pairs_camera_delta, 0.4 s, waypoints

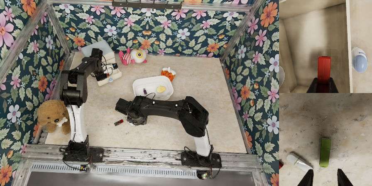R -8 150 961, 4 32 95, 99 15 -9, 35. L -241 -114 1127, 5 18 98, 37 91 -19, 16. Camera 944, 2 -54 -84

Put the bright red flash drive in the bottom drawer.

R: rotation rx=-0.1 ry=+0.0 rz=+0.0 grip=+1 | L: position x=-4 y=-2 z=+4 rotation rx=+0.5 ry=-0.3 rz=-0.4 grip=-15
